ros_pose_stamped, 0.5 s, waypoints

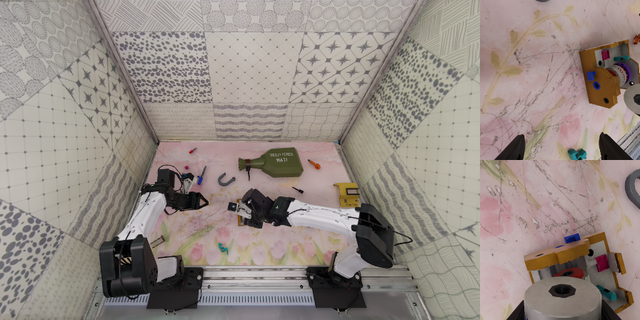R 217 27 106, 38 37 -85, 92 -22 31, 53. L 251 228 129, 26 -59 -77, -19 -81 56, 62. Camera -128 62 882, 63 0 -77, 0 -100 0
right_pose: {position: {x: 0.2166, y: 0.0271, z: 0.1059}, orientation: {x: -0.732, y: -0.624, z: -0.275, w: 0.021}}
right_gripper: {position: 0.0534}
left_pose: {position: {x: 0.2507, y: 0.2276, z: 0.1287}, orientation: {x: 0.939, y: -0.051, z: 0.153, w: 0.304}}
left_gripper: {position: 0.0620}

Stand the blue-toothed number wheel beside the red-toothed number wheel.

right_pose: {position: {x: 0.2165, y: 0.0367, z: 0.0926}, orientation: {x: -0.625, y: -0.720, z: -0.297, w: -0.055}}
right_gripper: {position: 0.0119}
left_pose: {position: {x: 0.2484, y: 0.2267, z: 0.1266}, orientation: {x: 0.939, y: -0.048, z: 0.143, w: 0.310}}
left_gripper: {position: 0.0614}
